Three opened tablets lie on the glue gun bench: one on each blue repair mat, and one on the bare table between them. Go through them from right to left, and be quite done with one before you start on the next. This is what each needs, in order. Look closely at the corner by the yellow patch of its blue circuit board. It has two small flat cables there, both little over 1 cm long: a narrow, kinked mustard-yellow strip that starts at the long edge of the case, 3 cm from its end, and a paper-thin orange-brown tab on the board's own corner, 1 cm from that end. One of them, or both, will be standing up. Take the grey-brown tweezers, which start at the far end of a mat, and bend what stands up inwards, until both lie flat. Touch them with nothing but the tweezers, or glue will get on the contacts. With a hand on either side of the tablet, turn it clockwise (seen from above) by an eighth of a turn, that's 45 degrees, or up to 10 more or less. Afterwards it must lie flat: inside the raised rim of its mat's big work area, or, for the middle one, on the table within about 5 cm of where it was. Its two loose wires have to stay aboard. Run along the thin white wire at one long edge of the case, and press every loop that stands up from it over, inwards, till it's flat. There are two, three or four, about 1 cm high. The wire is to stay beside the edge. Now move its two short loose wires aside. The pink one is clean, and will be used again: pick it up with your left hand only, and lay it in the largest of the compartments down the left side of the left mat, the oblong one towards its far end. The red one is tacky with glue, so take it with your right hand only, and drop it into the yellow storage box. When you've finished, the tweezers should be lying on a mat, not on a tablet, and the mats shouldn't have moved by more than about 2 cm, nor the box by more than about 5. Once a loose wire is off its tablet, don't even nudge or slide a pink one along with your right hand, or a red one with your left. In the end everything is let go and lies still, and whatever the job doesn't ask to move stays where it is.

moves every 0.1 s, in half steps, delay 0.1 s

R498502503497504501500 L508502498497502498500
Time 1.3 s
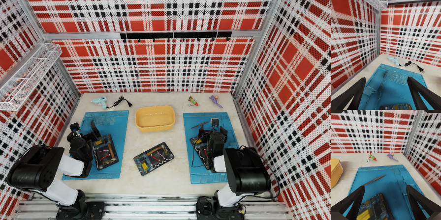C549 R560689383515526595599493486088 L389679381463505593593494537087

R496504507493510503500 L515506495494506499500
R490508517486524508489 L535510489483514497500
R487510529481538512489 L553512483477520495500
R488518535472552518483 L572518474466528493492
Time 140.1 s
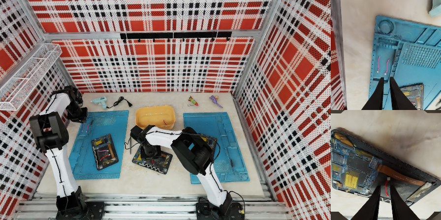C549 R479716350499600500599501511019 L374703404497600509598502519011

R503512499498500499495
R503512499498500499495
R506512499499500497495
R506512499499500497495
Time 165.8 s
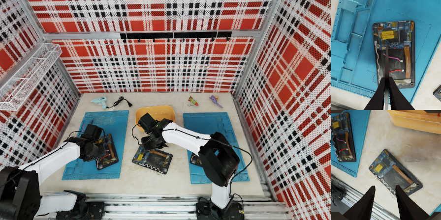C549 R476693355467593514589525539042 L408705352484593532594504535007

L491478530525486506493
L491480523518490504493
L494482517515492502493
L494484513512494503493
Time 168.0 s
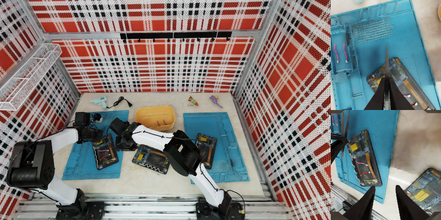C549 R437703361460590518591538516042 L403705384510587548596504474007

R429522520502526513500 L535496618522622488493
R454516514502518508500 L535510596517614487493
R472500511505512508500 L534530556508590486493
R475486513506506509500 L532542529502572485493
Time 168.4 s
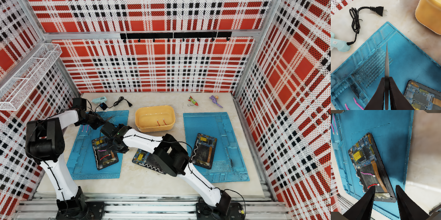C549 R427710363459589520591541503042 L404707408537583542566508425007

R480482509507504507500 L529542502498548485493
R480482509507502507500 L523536493495530485493
R481482507507502507500 L517528492494518487493
R480482506507500507500 L514520499496512488493
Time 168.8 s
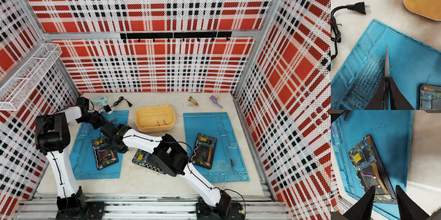C549 R427710363459589521591542502042 L406714408544583533552505415007

R482484506506500506500 L512518503497508486507
R486488503504500505500 L513516501497506486500
R493496503 L513514501497506486514
L512514500496504488509
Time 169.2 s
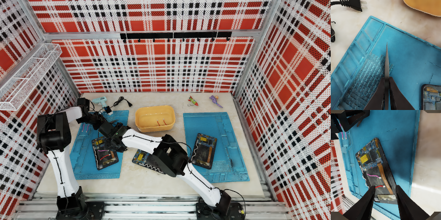C549 R424707364456587524589545503042 L406716409545583531551504414010

R503504499 L513512498497504489511
R503506499 L515512495496504488505
R503506499 L515498495498504487505
R503506499 L515484495501504487500
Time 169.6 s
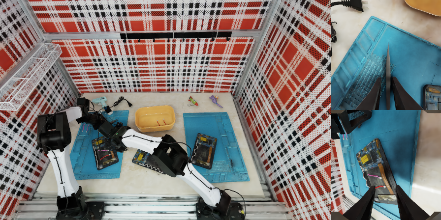C549 R424707364456586524589545503042 L406716409546583532551505414023

R503504499 L515464495505504489500
L513446494509504489500
L509428489511500493500
L507412485513494494500
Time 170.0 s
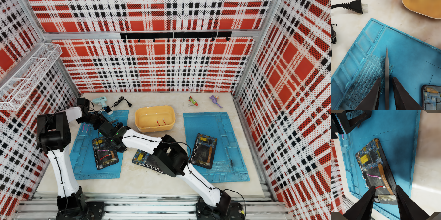C549 R424707364456587524589545503042 L406714408547582532550505414023

L494414468503472499500
L484430450490450505500
L470456430474428508492
L461476422463414510492
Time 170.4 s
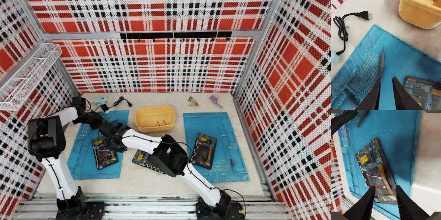C549 R424707364456587524589545503042 L404704400538585537565504424021

L457490417458404507491
L457498410455400505495
L457502403452398498494
L456502400450396493500
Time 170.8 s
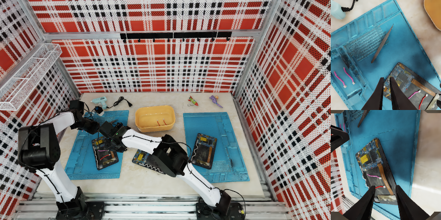C549 R424707364456587524589545503042 L399704389521592532589495455011

L459504399452398487500
L461506396452398482500
L464518402458406481500
L472528412464418482500
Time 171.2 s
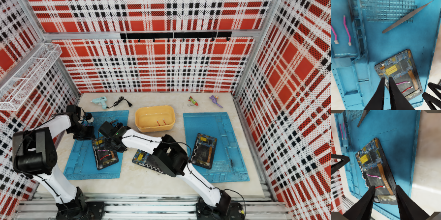C549 R424707364456587524589545503042 L393706375514597518599485504007

L484528434474438484492
L492520455484456488492
L499506478493474493500
L502496492499484494500
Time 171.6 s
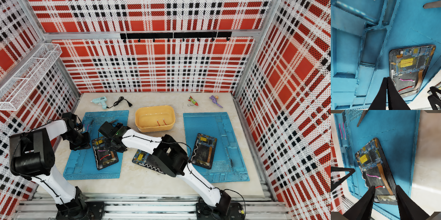C549 R424708364456587524590544503042 L389712365516598508591483537000

L502492497500492496500
L502492497500494496500
L502492497500496496500
L504492498
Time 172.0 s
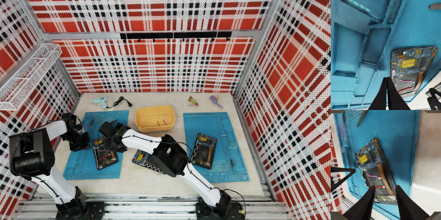C549 R424708364456587524590544503042 L389712365516598509590482539000

L504492498
L504492498
L502494497
L500496496
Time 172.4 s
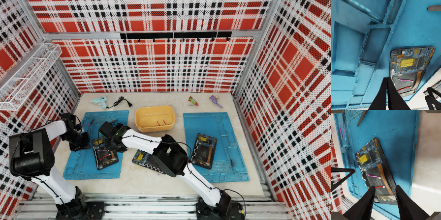C549 R424708364456587524590544503042 L390711365517598509590481540000

hold
hold
hold
hold
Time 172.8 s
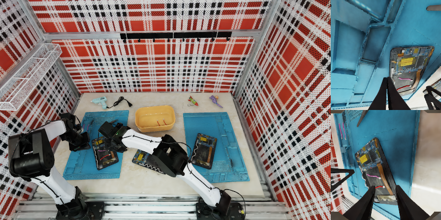C549 R424708364456587524590544503042 L390711365517598509589481540000

hold
R496500502 L502504501
R495502504 L503506499
R493510507499500497500 L503514499496500500500
R490516508498500496500 L503522502493500500500
R494522506 L502528504491500499500
R499526502499500494500 L502536504488500500500
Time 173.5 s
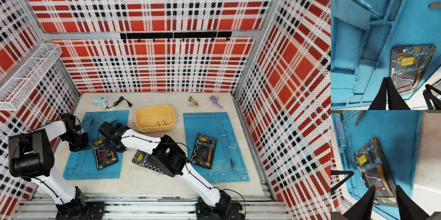C549 R424709364457587523590543503042 L390711364518598508589481541000

R501522498 L501534506488500500500
R500520500498500496500 L498526511493502500500
R501514503 L498514515
R501510503 L498510515
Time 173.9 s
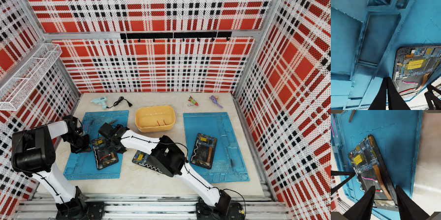C549 R424712364459589522591542502042 L390715363519598503589482543000

R496502502 L499508513
R495498504 L499508513
R495498504 L499508513
R495498504 L499508513
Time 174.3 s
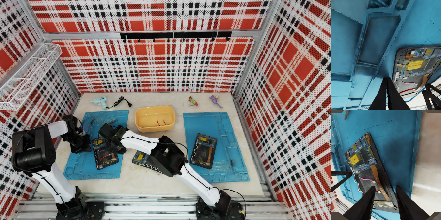C549 R424713363460589521591541502042 L390715364519598503589482543000

R496498502 L499508509
R496498502 L498506503
L496502502
L498500503
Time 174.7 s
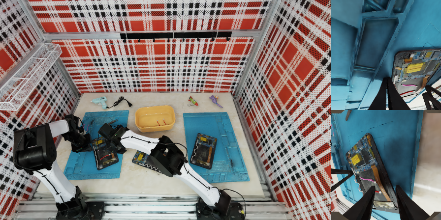C549 R424713364459589522591541502043 L391716364519598502589482542000

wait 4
L500502500
R500502500 L500506500
R500504500 L500510500497500501500
R500506500 L501514498496500500500
R498506499 L503516499
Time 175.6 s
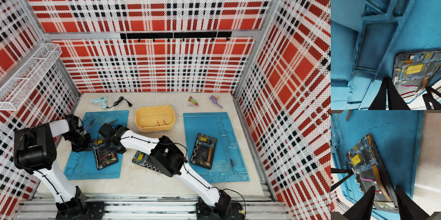C549 R424713364459589522591541502043 L390716365519598502589482542000

R497506498 L506516499
R495504497 L507516500
R493500496499504502500 L508514502
R491498495496508502500 L506516509496504500500
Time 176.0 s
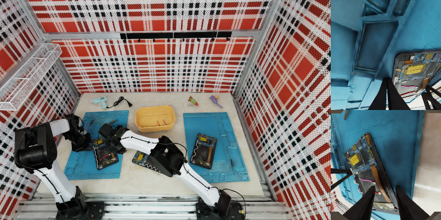C549 R424714364460589522591541502043 L390716365518598500589484542000

R490498489493512503500 L507514516495506497500
R489498484492514505500 L508514521497508498500
R489500479491514504500 L508516529499510497500
R487500475491514504500 L510516534504512498500
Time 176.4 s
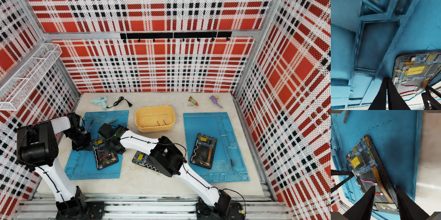C549 R423714364460589522591542496043 L390716365518598494590486542000

R486500473491516504500 L511516540505514496500
R484500469490516505500 L514516546509514496500
R482500465490514505500 L515516552510514495500
R479500461489514507500 L519516556515514495500
